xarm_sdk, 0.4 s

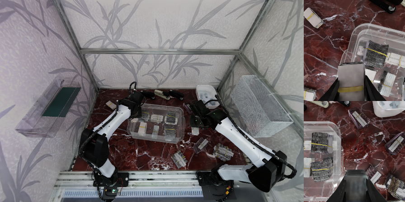R 278 -200 187, 46 -7 -88, -14 -99 0, 31. L 359 188 152, 42 9 -90, 12 -99 -4, 45. Camera -120 76 883, 63 -1 -77, -1 -100 1
right.set_servo_cartesian([278.0, -200.1, 187.3, 179.9, -28.0, -7.9])
right.set_gripper_position(286)
left.set_servo_cartesian([359.1, 187.9, 151.8, -177.7, -25.5, 6.2])
left.set_gripper_position(406)

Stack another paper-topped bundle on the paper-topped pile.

right.set_servo_cartesian([278.2, -199.9, 187.6, 180.0, -28.0, -7.9])
right.set_gripper_position(201)
left.set_servo_cartesian([321.2, 135.2, 124.8, -180.8, -27.2, -5.5])
left.set_gripper_position(0)
